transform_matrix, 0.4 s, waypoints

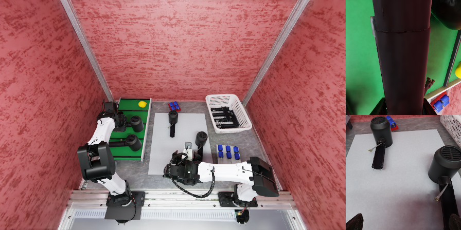R 201 -20 159, 86 -6 -51, -8 -100 -1, 90. L 402 370 141, 48 -2 -88, 88 0 48, 35. Camera -119 57 893, 63 0 -78, 0 -100 1
right matrix: 0.512 -0.076 0.856 0.201 -0.045 -0.997 -0.062 -0.020 0.858 -0.007 -0.514 0.159; gripper: 0.090
left matrix: 0.014 0.876 0.481 0.402 1.000 -0.002 -0.024 0.370 -0.020 0.482 -0.876 0.141; gripper: 0.035

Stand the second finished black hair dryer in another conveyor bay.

right matrix: 0.677 0.182 0.713 0.213 0.026 -0.974 0.224 0.010 0.735 -0.134 -0.664 0.178; gripper: 0.091
left matrix: 0.021 0.877 0.480 0.405 1.000 -0.022 -0.004 0.369 0.008 0.480 -0.877 0.119; gripper: 0.000
